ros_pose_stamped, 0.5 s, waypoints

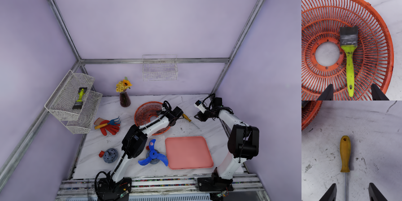R 438 -282 102, 45 41 -79, 67 -75 -1, 47. L 410 -24 103, 61 9 -78, 17 -99 2, 52. Camera -109 88 906, 66 -1 -75, -1 -100 0
right_pose: {position: {x: 0.4381, y: -0.2823, z: 0.1023}, orientation: {x: -0.886, y: -0.335, z: -0.298, w: 0.121}}
right_gripper: {position: 0.0468}
left_pose: {position: {x: 0.4098, y: -0.0237, z: 0.1028}, orientation: {x: -0.941, y: -0.084, z: -0.328, w: 0.018}}
left_gripper: {position: 0.0517}

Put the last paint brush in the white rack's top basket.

right_pose: {position: {x: 0.4380, y: -0.2823, z: 0.1025}, orientation: {x: -0.886, y: -0.335, z: -0.298, w: 0.121}}
right_gripper: {position: 0.0476}
left_pose: {position: {x: 0.4210, y: -0.0203, z: 0.0926}, orientation: {x: -0.938, y: -0.094, z: -0.333, w: 0.038}}
left_gripper: {position: 0.0508}
